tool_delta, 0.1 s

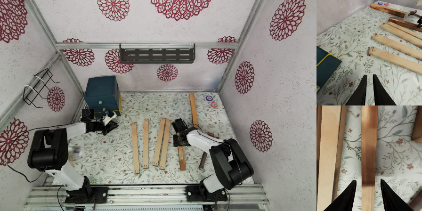R 141 833 390, 1 95 31, 100 -2 4, 54. L -274 789 485, 67 60 43, 55 -1 -84, 12. Camera 872, 0 77 64, 100 0 0

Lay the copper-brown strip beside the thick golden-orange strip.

R503498511502502501501 L500500500500500500499
